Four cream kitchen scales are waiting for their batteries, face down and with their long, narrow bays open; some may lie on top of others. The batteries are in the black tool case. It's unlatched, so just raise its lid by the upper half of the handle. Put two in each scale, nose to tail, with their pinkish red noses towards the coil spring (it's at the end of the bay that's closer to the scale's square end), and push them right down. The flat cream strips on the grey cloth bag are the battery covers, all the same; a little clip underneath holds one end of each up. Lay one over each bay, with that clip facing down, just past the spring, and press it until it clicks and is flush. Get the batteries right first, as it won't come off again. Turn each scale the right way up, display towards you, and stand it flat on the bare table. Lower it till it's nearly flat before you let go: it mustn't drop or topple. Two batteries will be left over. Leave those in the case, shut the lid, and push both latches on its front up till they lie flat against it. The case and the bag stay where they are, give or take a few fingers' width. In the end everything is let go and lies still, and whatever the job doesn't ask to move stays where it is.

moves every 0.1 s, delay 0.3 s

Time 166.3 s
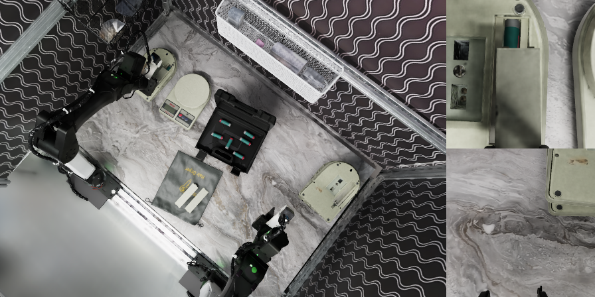C584 R549738219543571556578501438030 L431761350522590538580505441028

L512486515506502494500
L512485515506502494500
L511486514506502494500
L511487513505502495500
L509489511505501496500
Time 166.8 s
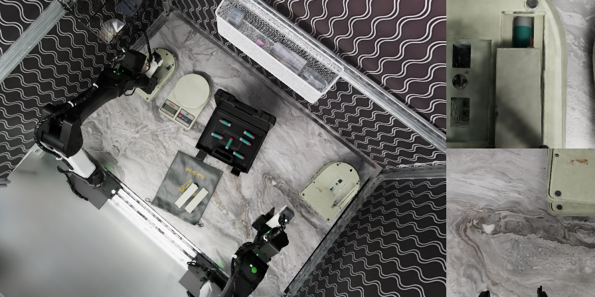C584 R549738219543571556578501438030 L430765352522591536579504439028

L506493507503501497500
L503499503
hold
hold
hold
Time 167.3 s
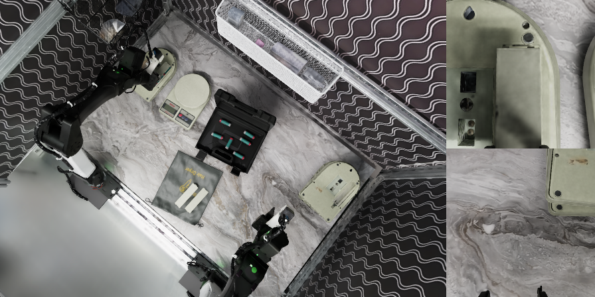C584 R549738219543571556578501438030 L433762356527588540579504438028

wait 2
L502503503
L505507507501501500500
L504511505
L502514500500501501500
L501509498
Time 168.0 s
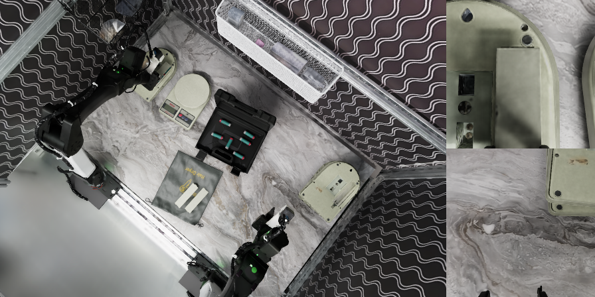C584 R549738219543571556578501438030 L433762356528587540578504438028

L500507496
L499507495
L499508494
L498508494
L498508494
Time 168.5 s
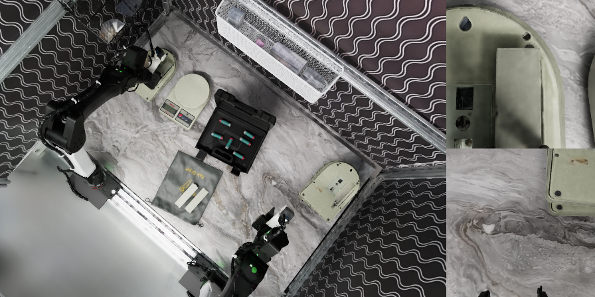C584 R549738219543571556578501438030 L434764358528587541578504438028

L498508494
L499505495
L500503497
hold
hold
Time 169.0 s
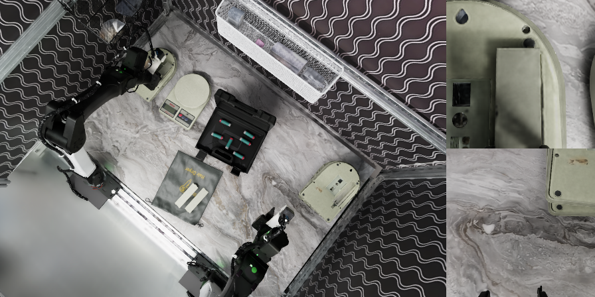C584 R549738219543571556578501438030 L434765357528587540578504437028

hold
hold
L499500501500499500514
L500500501500499500511
L500500500500500500507
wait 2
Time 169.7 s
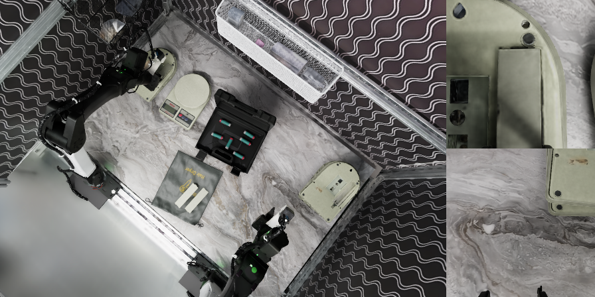C584 R549738219543571556578501438030 L433766357528588540578504437036

hold
L500491500
L500483500
L500483500
L501483501
L502483503
L501484503
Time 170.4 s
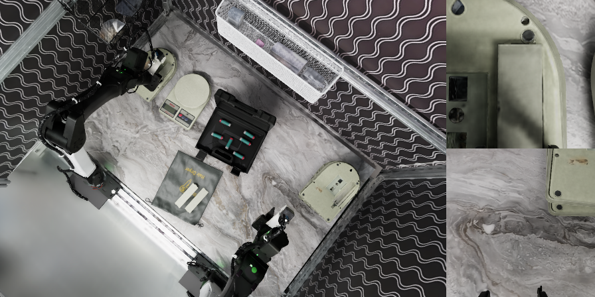C584 R549738219543571556578501438030 L433766356527588539578504437040

L502484503
L502484503
L502485503
L501488502
L500490501
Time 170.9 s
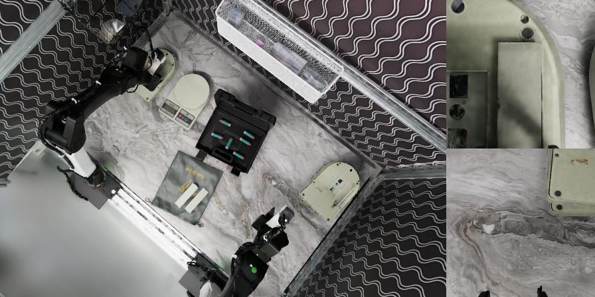C584 R549738219543571556578501438030 L433765356527589538578503437040

L500493501
L500496501
hold
hold
hold
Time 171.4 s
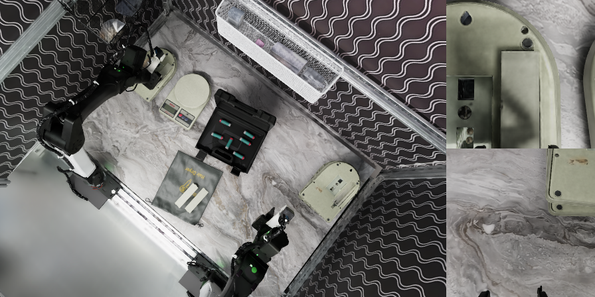C584 R549738219543571556578501438030 L433762357527588539578504437040

L503501503
L505502505499500500500
L507502508499500500495
L508506510499500500495
L506513507498500501492
L504519504497500501492
L502525500496500501492
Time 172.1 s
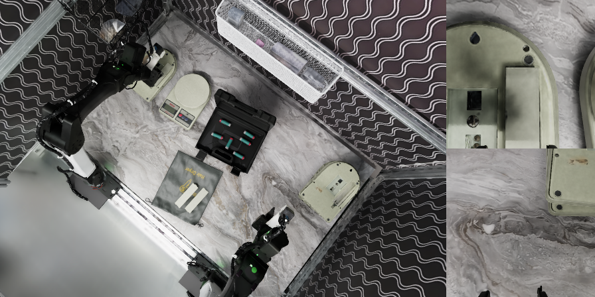C584 R549738219543571556578501438030 L435758359529586542578504437038

L502527499497500501492
L501530500497500501492
L501534499497500501492
L499540495495500502492
L498543492494499503492
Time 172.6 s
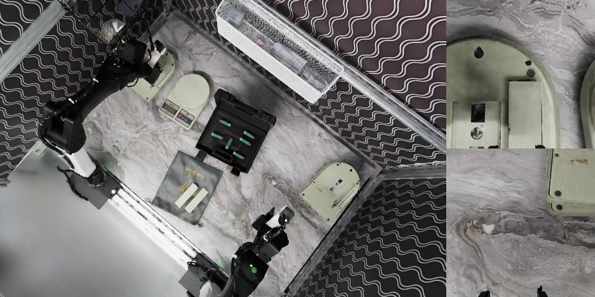C584 R549738219543571556578501438030 L436757362530585543578505438022

L498537493494499503494
L499530494495500502495
L500525495496500502495
L500524495496500502495
L499524495496500502500
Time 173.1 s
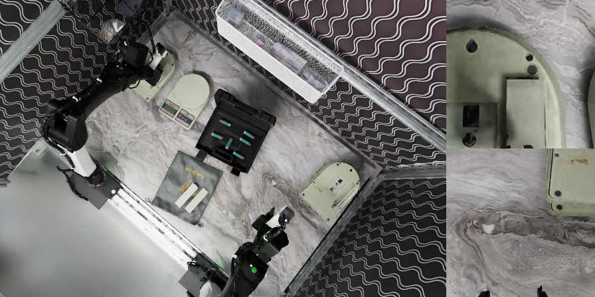C584 R549738219543571556578501438030 L436762362529586542578505437009

L500524495496500502500
L499522494496500502500
L499515495497500501506
L499508497
L499507496
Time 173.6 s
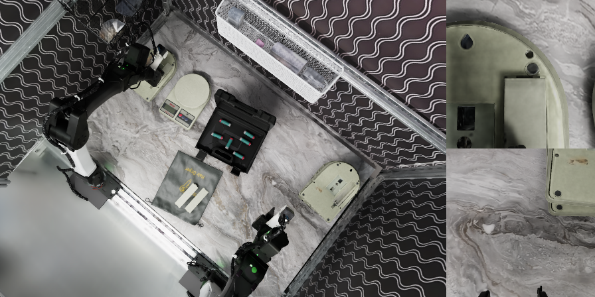C584 R549738219543571556578501438030 L436766361528587541578504437000

L499507496
L499507496
L499505497
L498504497
L498504497
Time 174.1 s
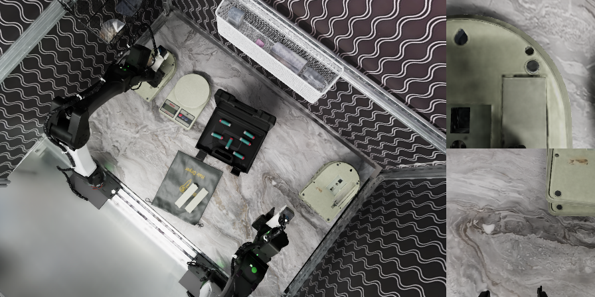C584 R549738219543571556578501438030 L436767361528587541578504437000

L499504497
L499504497
L499504497
L498503497
L499504497
L499503497
L499503497
L499503497
L499503498
L499502498
L499502498
L499502498
L499502498
L499502498
L499502498
L499502498
L499502498
L499502498
L500494500501500500500
L501485501503501499500
L503466510513505499500
L506448519523510499500
L497437512535520505500
L489427506546529510500
L481424499554537515514
L479423502561541517506
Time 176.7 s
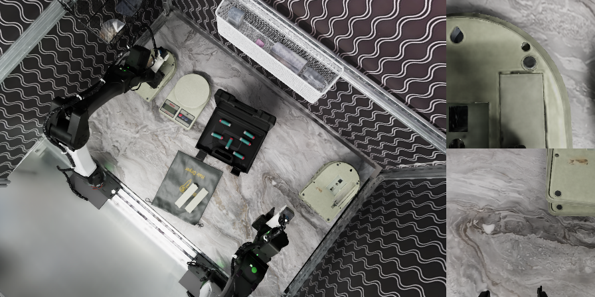C584 R549738219543571556578501438030 L435767360529586542574508434000

L479426504564544517500
L476429505566544517500
L477432504565543516518
L478433502564543516518
L480436506561537514522
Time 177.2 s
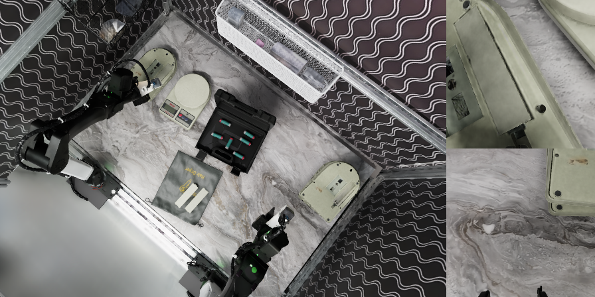C584 R549738219543571556578501438030 L423765345535576555530547417003

L480441508558532513513
L484454509549525509516
L486464510542520507510
L491470512533514504510
L492477512526510503505
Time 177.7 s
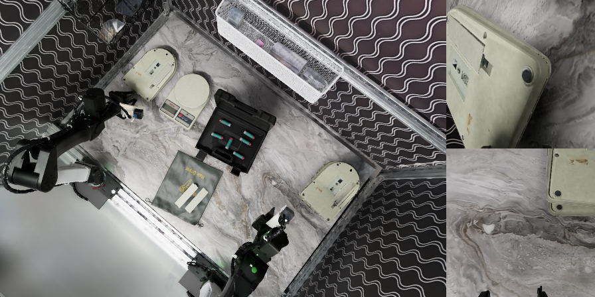C584 R549738219543571556578501438030 L409766335549559565484579440034

L497470517523506501500
L500462522523504500500
L500462522520502500500
L500462522519501499500
L500462522518501499500
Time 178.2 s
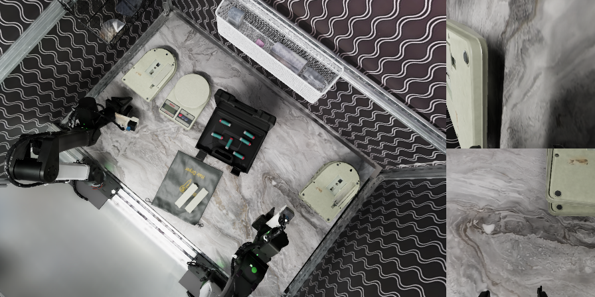C584 R549738219543571556578501438030 L405771330555553564472585454046

L500462522518500498500
L500464521517500498500
L501467519515500498500
L502475515511500499500
L501484510507500499500
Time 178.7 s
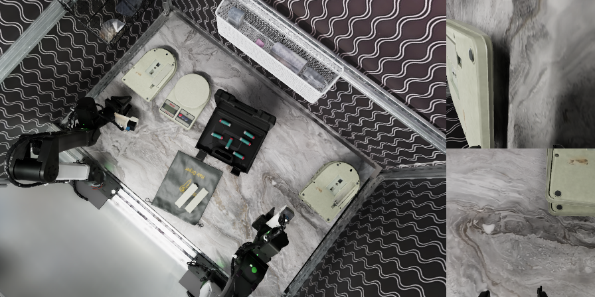C584 R549738219543571556578501438030 L404769332556550566471587459046

L501493505503500500500
hold
hold
hold
L501498505503500500500
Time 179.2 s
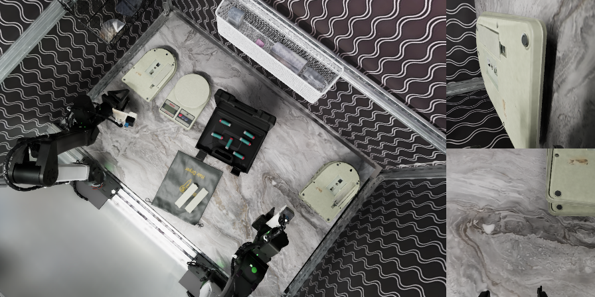C584 R549738219543571556578501438030 L405761336557541572472591470046

L502495511507499499500
L504509511504499500500
L505524509499498500500
L506527509496498500500
L509522511496498500500
L511511516
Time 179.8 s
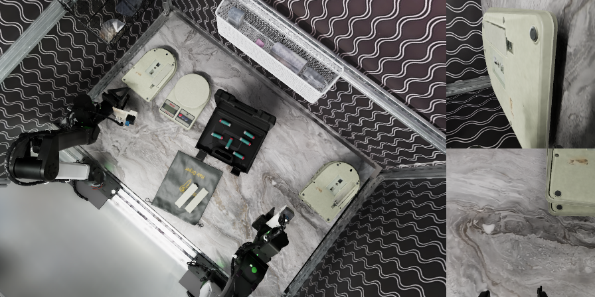C584 R549738219543571556578501438030 L405762339557538573473592473046

L513507518
L513508517
L513509516498498500500
L508510510497498500500
L503509504497497500500
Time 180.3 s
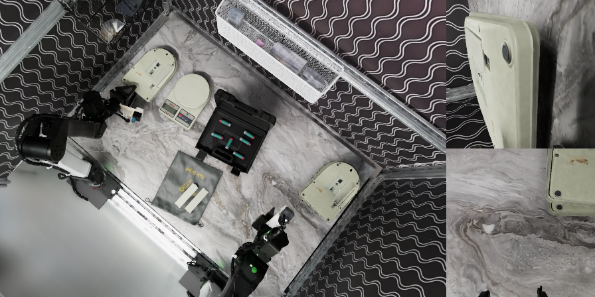C584 R549738219543571556578501438030 L410767344558540572472592472046

L499510499496497500500
L499510498496497500500
L499510498497498501460
L499510498497498501460
L500507498498499500474
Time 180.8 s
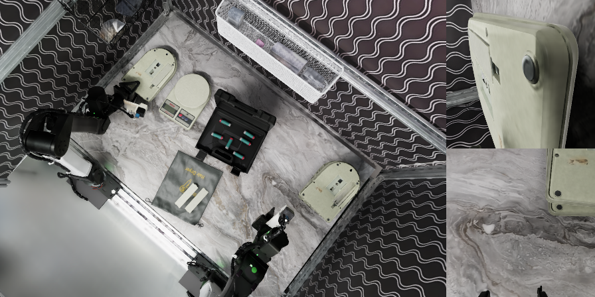C584 R549738219543571556578501438030 L413767347558539572472592472046

L500508497497499501479
L500509496497499501479
L499509496496499501479
L499509496496500501490
L498509496496500501490
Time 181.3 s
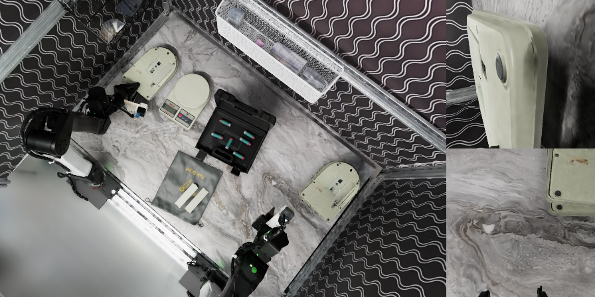C584 R549738219543571556578501438030 L413768348557538573473592472022

L499509496496500501490
L498508496496500501490
L498508496497500501490
L499508496497500501490
L499507496497500501490
L499507496497500501490
L499507496497500501490
L499506496
L499506496
L499506496
L499506497
L499506497
L499506497
L499506497
L499506497
L498508493493500502490
L497509488488499503490
L499497490488499503490
L499486491489499502490
L499480492490499502490
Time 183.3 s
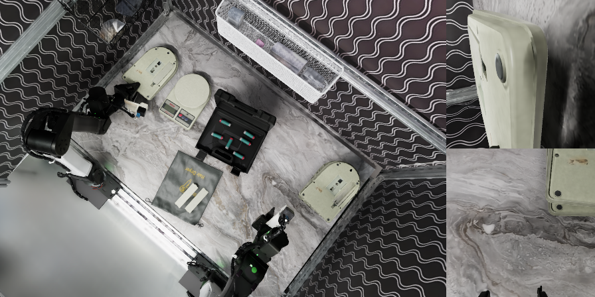C584 R549738219543571556578501438030 L413767348557539573473592472022

L500476493491499501490
L498473490490498500490
L497471486488497499490
L493467478485495497490
L490464472484493496490
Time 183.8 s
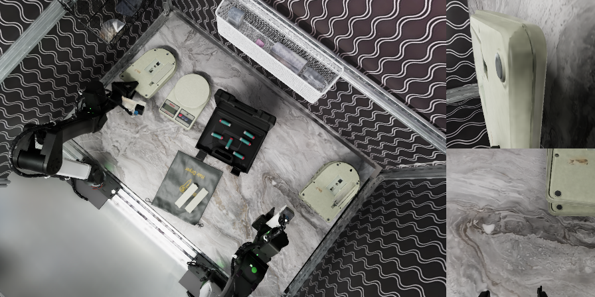C584 R549738219543571556578501438030 L413761346554549569470587462021

L486460466482491495490
L483458464482489494490
L482455466481484491490
L480454469480480489490
L481455473476471485490
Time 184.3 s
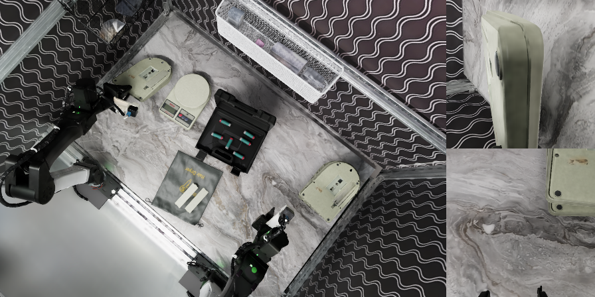C584 R549738219543571556578501438030 L410750336550561561472579445019

L483454477474464482490
L488452484472455477490
L491450491472449474490
L496449502474443469490
L500449512478439465490
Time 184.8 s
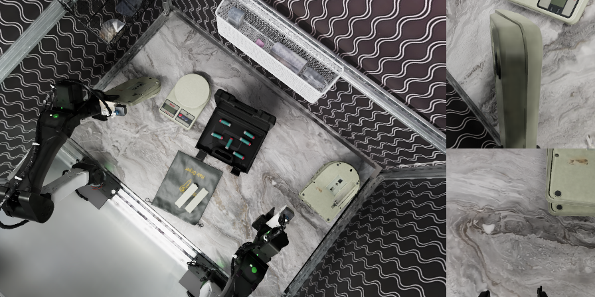C584 R549738219543571556578501438030 L403738323541576550498556417017

L506451525483437458490
L512451534488435453490
L516451545493437446490
L520450553498439441490
L523455558503446438490
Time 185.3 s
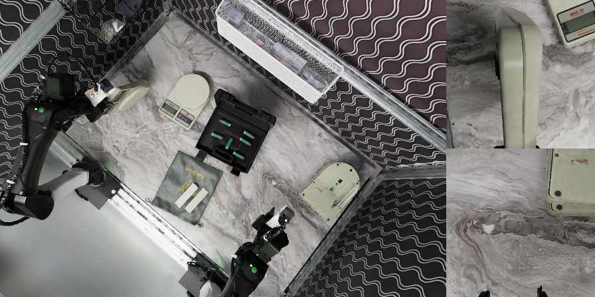C584 R549738219543571556578501438030 L400731319532586540566509426016

L526458559507452437490
L500500500500500500490
L500500500500500500490
L496492493503509508490
L497489500505503503490
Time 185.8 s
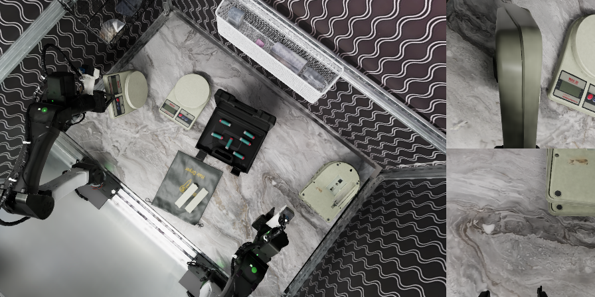C584 R549738219543571556578501438030 L401731323536582544593470480016

L498486507508502501490
L499483513511501500490
L501481518513500499490
L501480521514499498490
L501479522515499498490
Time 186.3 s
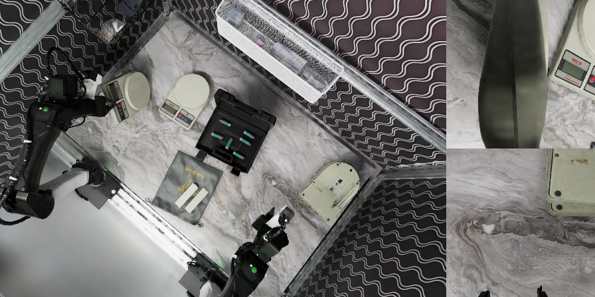C584 R549738219543571556578501438030 L400735318536587534593468483016

L501479522515499498490
L502473518517500498490
L502466515520500497490
L504458514523500495490
L508451516526501492490
L513443523529501486490
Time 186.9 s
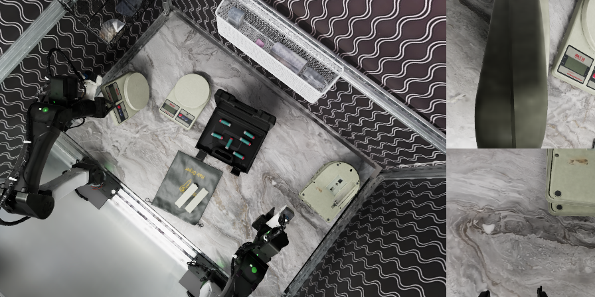C584 R549738219543571556578501438030 L399736316534588534594470484016

L517439529530499482490
L519441537529496475490
L519441544527493470490
L519445549525490466490
L520445550524490464490
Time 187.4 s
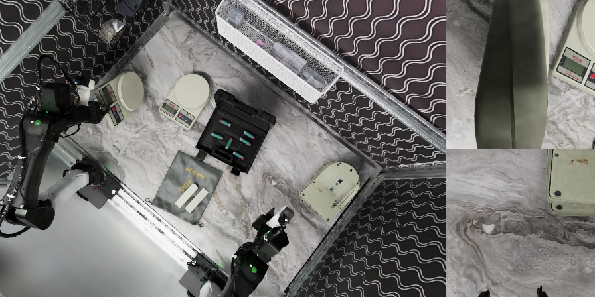C584 R549738219543571556578501438030 L398730313534584542594470485016

L522446549524490463490
L522444548524491463490
L522443547525492463490
L522440547526493464490
L522440546526494465490
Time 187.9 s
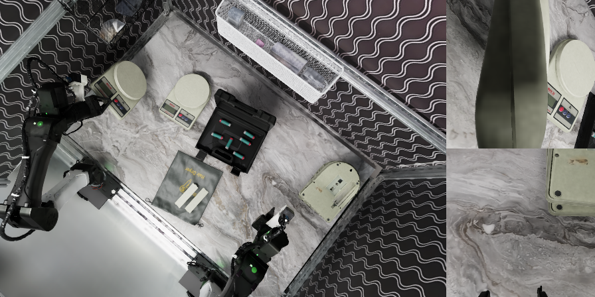C584 R549738219543571556578501438030 L399731320544574551584446505016

L521439545526495466490
L521440544527496468490
L521440543527497469490
L521441542528499471490
L521440542529500472490
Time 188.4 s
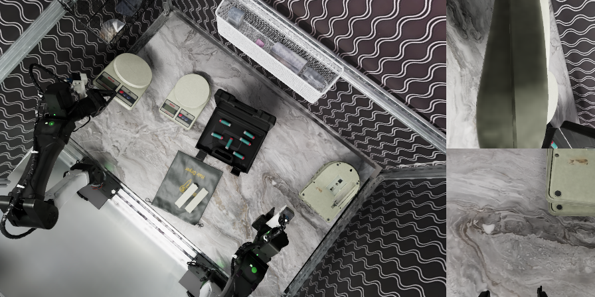C584 R549738219543571556578501438030 L402734328553561559561424522016

L522447539527501475490
L522453536525502477490
L521454530524503481490
L519454525523504484490
L516444521526505488490
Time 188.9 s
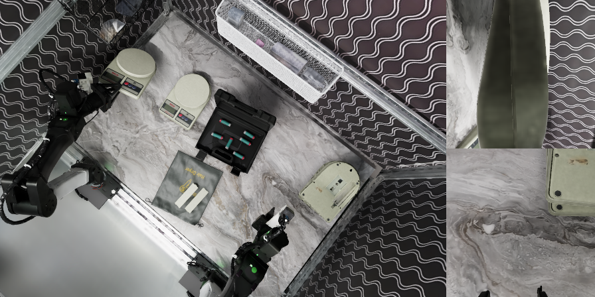C584 R549738219543571556578501438030 L405741337557551564538414534016

L515437520529506490490
L514434519530506492490
L513436518530507493490
L513438517529507494490
L513439516528507494490
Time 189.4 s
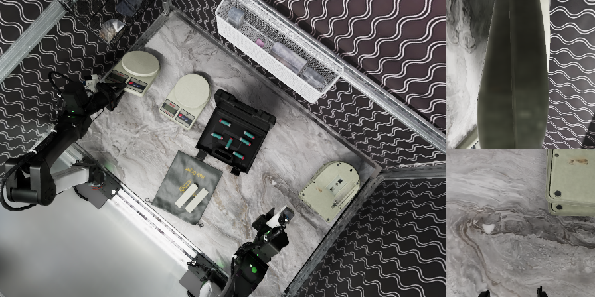C584 R549738219543571556578501438030 L407746340559549564528413541016

L512440516528507494490
L510443516527505495490
L508447516525504496490
L505452516523502497490
L503457515521501497490
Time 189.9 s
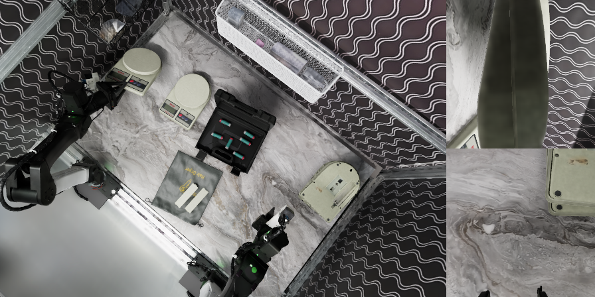C584 R549738219543571556578501438030 L408744340562546564527411537016

L501464513518500498490
L500472510514499498490
L499480508511499499490
L499485506508499499490
L499490505506499500490
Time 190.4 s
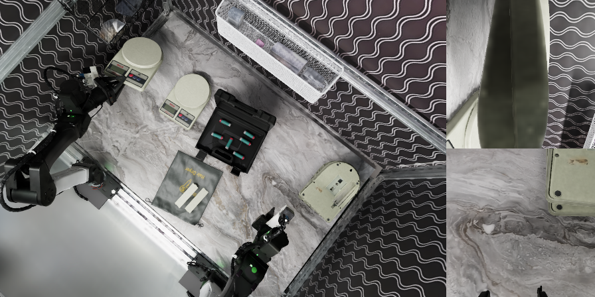C584 R549738219543571556578501438030 L410735343566535567525406524016

L499494503504499500490
L498497502
L498500501
L498502501
L499503500
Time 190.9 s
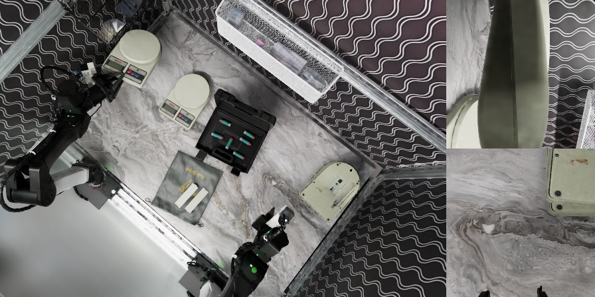C584 R549738219543571556578501438030 L411730345566529569524404516016

L499503500
L499503500
L498503500
L499503500
L499503500
L500503500
L500502499
L500502499
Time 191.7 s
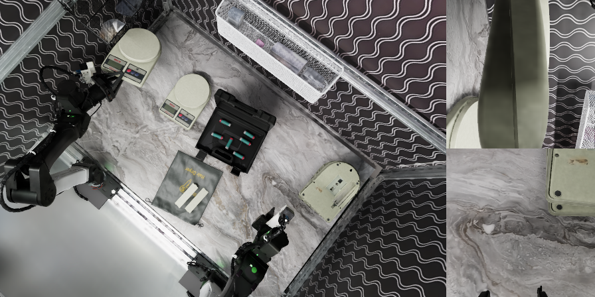C584 R549738219543571556578501438030 L410730345566528570524404515016

L500502499
L500502499
L503502500503502499490
L506501500507505497490
L507513501507506496490
L508528499504508496490
L507539497502507496490
L506540495503506495490
L503543493501504495490
L501545491499503496490
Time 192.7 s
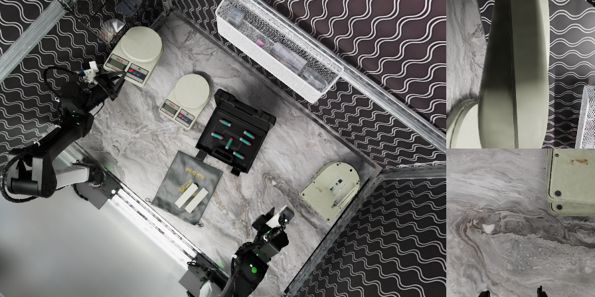C584 R549738219543571556578501438030 L412734346569523569523403509016

L499536490499503496490
L498528490500502497490
L498518490502502497490
L499513491503502498490
L498519489500502498490
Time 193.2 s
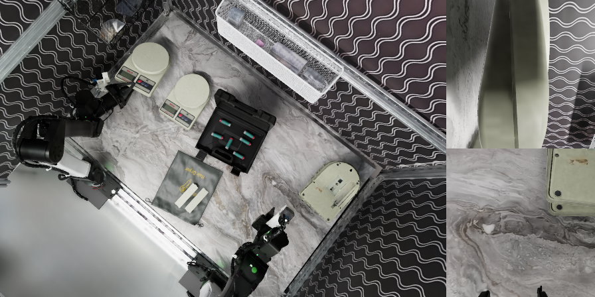C584 R549738219543571556578501438030 L413753344571525566521403514016

L497527487495502499490
L497528486492502500490
L498526486490501500490
L499526485488501502490
L498534483484501504490
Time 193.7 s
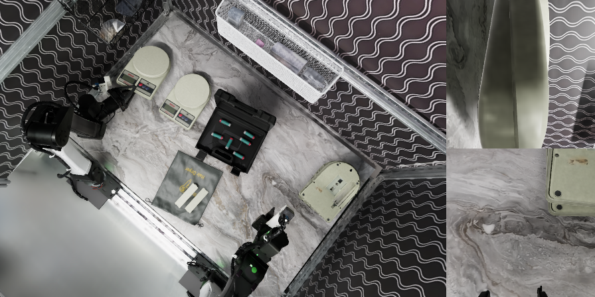C584 R549738219543571556578501438030 L412760343571524566520403513016

L498537482482501507490
L497540482479500509490
L498542482476500511514
L497545483475499512500
L497546485475498512507
